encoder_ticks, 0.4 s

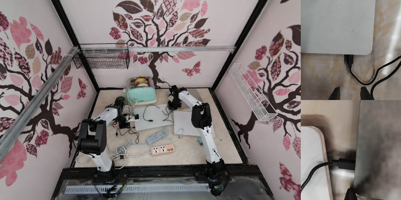R joints 18 146 129 -67 -7 9, 484 -126 15, 5 14 -99, 16 -98 -13, 0. L joints -5 100 63 -47 18 72, 317 222 56, 8 -31 -95, -98 -20 -2, 25. Camera -123 63 877, 64 -1 -77, -2 -100 -1
2253,3713,3517,1282,1969,2150,0,1994,3186,2769,1514,2258,2864,25

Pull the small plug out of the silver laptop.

2304,3734,3540,1284,1906,2171,0,1994,3200,2772,1515,2271,2868,26
